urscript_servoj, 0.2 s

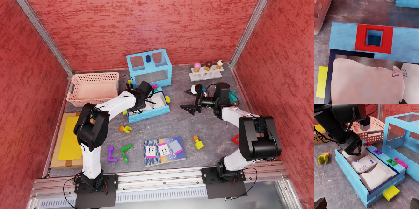R joints 0 90 41 19 -66 -27, 347 -153 167, 36 91 -22, 93 -37 1, 88. L joints -34 117 85 -45 -25 -49, 397 124 58, 42 24 -88, 34 -94 -9, 52. Camera -119 4 887, 53 -1 -85, -6 -100 -2
servoj([0.0030, 1.5689, 0.7195, 0.3287, -1.1563, -0.4757]) # right
rq_move(2) # right
servoj([-0.5848, 2.0359, 1.4827, -0.7767, -0.4373, -0.8638]) # left
rq_move(106) # left

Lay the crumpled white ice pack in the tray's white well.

rq_move(0) # right
servoj([-0.5758, 2.0793, 1.4677, -0.7527, -0.4130, -0.8600]) # left
rq_move(121) # left
